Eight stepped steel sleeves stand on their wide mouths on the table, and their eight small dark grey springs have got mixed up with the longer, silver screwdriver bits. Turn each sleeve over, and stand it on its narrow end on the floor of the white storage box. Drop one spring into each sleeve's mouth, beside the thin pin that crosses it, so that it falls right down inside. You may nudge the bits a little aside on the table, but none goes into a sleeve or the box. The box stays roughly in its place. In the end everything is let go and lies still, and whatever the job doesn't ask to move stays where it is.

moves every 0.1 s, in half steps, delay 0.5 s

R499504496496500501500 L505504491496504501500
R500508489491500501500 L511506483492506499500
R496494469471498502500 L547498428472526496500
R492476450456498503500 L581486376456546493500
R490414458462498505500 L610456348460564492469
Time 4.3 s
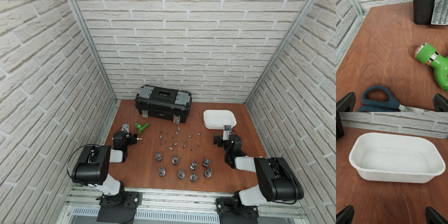C550 R589696367507542590600492496093 L428703373486548587598517506093

R486382467466498507500 L628458338465574492469
R485406471469496508500 L630498332462574495483
R482438472473496509500 L626522333462572495500
R482484468469496510500 L618530336463568497500
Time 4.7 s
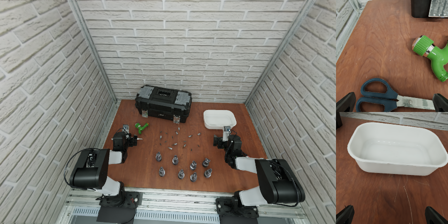C550 R589697364507552585600491497093 L431700366492554584599516499093

R480500467471496511500 L609528339467564499500
R479496471473496509500 L612522349474560497500
R478494473473496509500 L611512362479554493500
R480492478478496509500 L602514382484546490500
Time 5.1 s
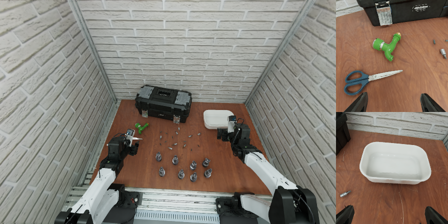C550 R588674364505556583600493499093 L451688345523557579593512464063

R485492484482496508500 L591516401490540488500
R488492491489498507500 L553522436491524495500
R491486501496498505500 L528520463496514499500
R494484506 L510506491
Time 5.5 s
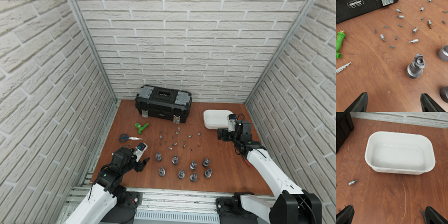C550 R586674360502567574600496501093 L472689321554561558570506429063

R494484506 L504500499
R494484506 L503498503
R494484506 L503496503
R494484506 L503496503
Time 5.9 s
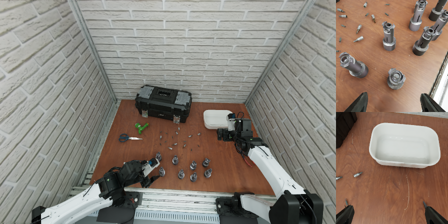C550 R585674358499572569600498503093 L484692306567563539551500414063

R494484506 L503498503
R496488505 L503498503
R497494503
hold
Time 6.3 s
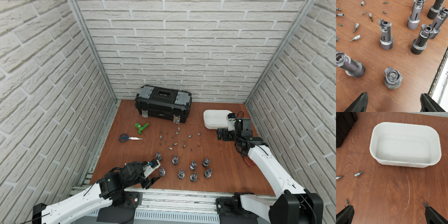C550 R585674358499573569600498503093 L484693305567563540551500414063

hold
hold
R500498500 L504500501501502498500
R499496497 L509498505501502496500
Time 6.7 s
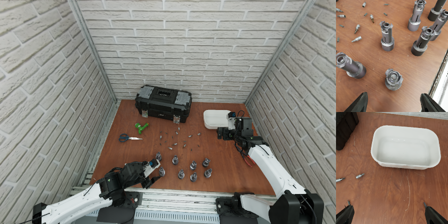C550 R584672359498572570600499503093 L485692306567562541552500415063

R497490497497502501487 L535496521507502488500
R495484496499502504487 L560496534514502479500
R482484498498504518492 L572510541514502479500
R471492498495508530500 L577514545514502478500
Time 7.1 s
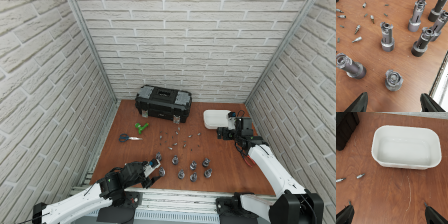C550 R584672359498572570600500503093 L485693306567562541552500415063

R457498495493510542500 L556516533510502484486
R448500496493510549500 L535518521505502493486
R446498497492510550500 L517502511504502495460
R445496499492510550500 L511492506504502495460
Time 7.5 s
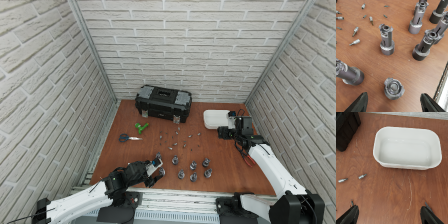C550 R583669359497572570600502503081 L490698309567561541552500415063

R444496501494510551500 L505492504503502497466
R444492503496510552500 L503494503501502498476
R445490506497510550500 L503494503501502496476
R446494504497510550500 L505492504501502496476
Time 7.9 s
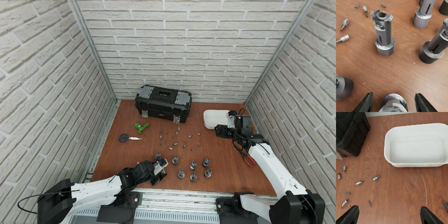C550 R577669359485572568597523498081 L494706312566563540552500415035

R446500502495510549500 L499496497500502500490
R449506501494510551500 L492500493500502506490
R448502503496510552500 L494468494489500502490
R448498503496510552500 L497438497478496496490
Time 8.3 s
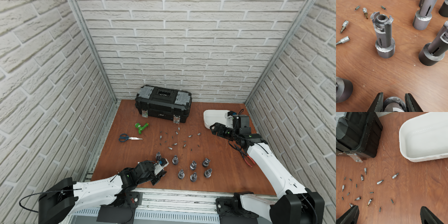C550 R568667359471569567589545492081 L495706312566563540552500415025

R447492504498510552500 L525372530460480464490
R449488505501510551500 L560310568448462430490
R449486505501510551500 L577286604445448406490
R450484503501510551500 L581290618445442397490
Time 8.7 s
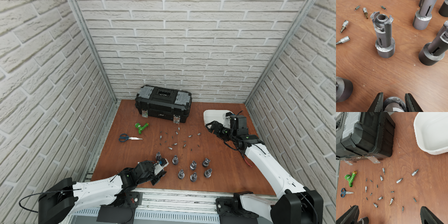C550 R561668359458563566575565486081 L494706311566564540552500415025

R452480504503510552500 L573334622445442393490
R454480505503512552500 L569358627448442390490
R454480505503512552500 L564382629449442388490
R456478505502512554500 L560388634451440389490
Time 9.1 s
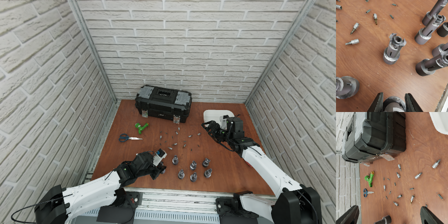C550 R553668359448554566556580480081 L497689320569561539565471429025

R457478508502512554500 L561384639453438388490
R459480509502514554500 L557380644455434388490
R462482505503514550500 L552386640458432393490
R466482505504514548500 L543394634461434401490
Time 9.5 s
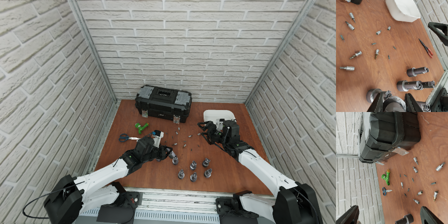C550 R545667358439542567535590475081 L504682337574548547564429472025

R480496503502510530500 L536406602480454427490
R490510498501506515500 L532414571498476453490
R501510498502506505500 L520416544512488468490
R505510498504506501500 L516416531517494476490
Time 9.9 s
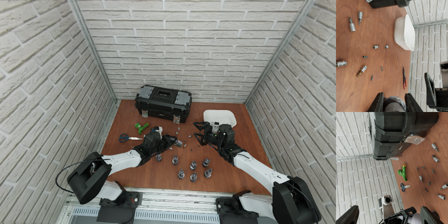C550 R536667358432528568511595471081 L512683354572538558534408519025

R509508499504506501500 L513418528520496480490
R509510499 L514418526520498480490
R509510499 L514418526520498480490
R509512499 L514418526522498480490
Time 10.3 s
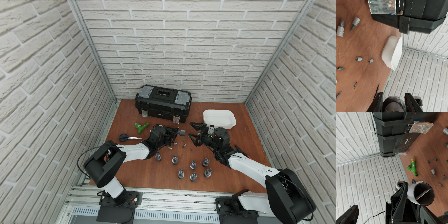C550 R532667358431522569499595468081 L515682365566535566511408538025

R506508500 L513424522519498481490
R504502501 L510442514516500486490
L504468508509500493490
L499486502
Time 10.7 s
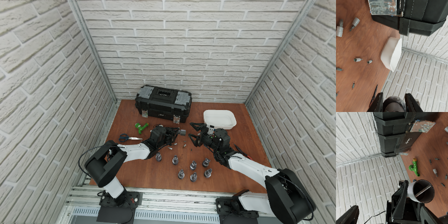C550 R532667357431521569498595469081 L515681365566534567509408538025

L499496497
hold
hold
hold
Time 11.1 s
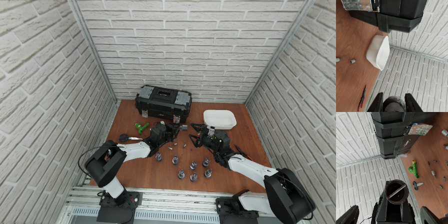C550 R533668358432520571497595470081 L518672368568523569502405530025

R497502501
R496502505
R482504521503500499500
R465502538506502502500
R451502548506502502481
R446490555509502503481
R461478543509502505490
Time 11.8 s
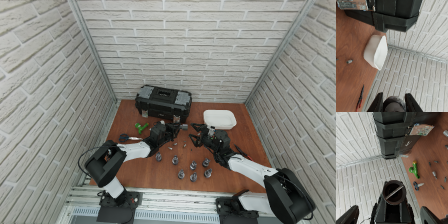C550 R533668358432520571497595470081 L518672368568523569501405530025

R475482529505500504500
R489480517505502504460
R493480514505502504460
R495490509499500502460
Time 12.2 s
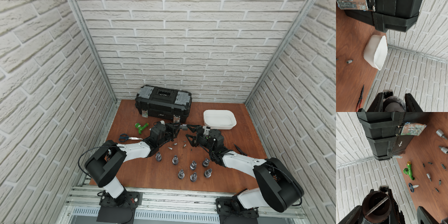C550 R526674362432523570500595468063 L518672368568523570502405530025

R494498504497500501464 L500494500
R494498504497500501464 L500494500
R494498504497500501464 L500494500
R494498504 L500494500501500498540
